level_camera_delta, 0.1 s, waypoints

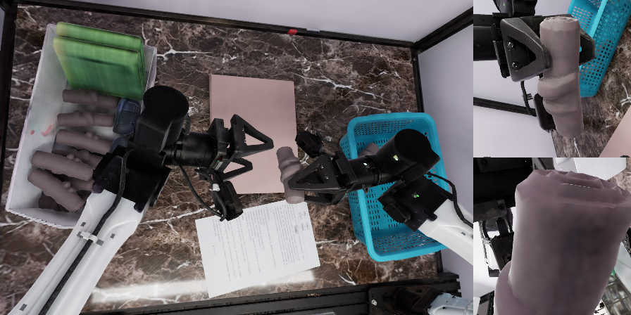R 209 467 14, -97 13 -22, 21 90 -39, 36. L 138 466 71, 98 18 -3, -18 92 -35, 79. Camera 702, 22 97 14, 98 -22 0

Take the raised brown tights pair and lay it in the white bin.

R497485500506498504464 L502500497500500500501
